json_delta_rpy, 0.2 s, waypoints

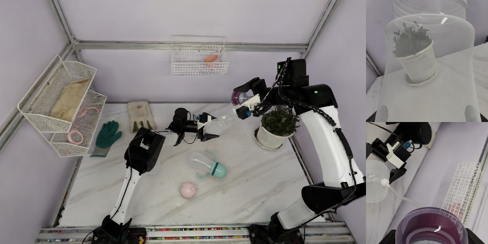R 365 -146 403, 58 57 -58, 40 42 81, 67. L 422 -104 159, -7 -100 -1, -95 8 -30, 78. Camera -143 82 870, 65 -3 -76, -2 -100 2

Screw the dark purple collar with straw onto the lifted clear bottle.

{"right": {"position": {"x": 6.8, "y": -10.7, "z": -4.4}, "rotation": {"roll": 0.1, "pitch": 0.3, "yaw": -0.1}, "grip": 0.29}, "left": {"position": {"x": 0.0, "y": 0.0, "z": 0.2}, "rotation": {"roll": 0.0, "pitch": -0.1, "yaw": 0.0}, "grip": 0.40}}
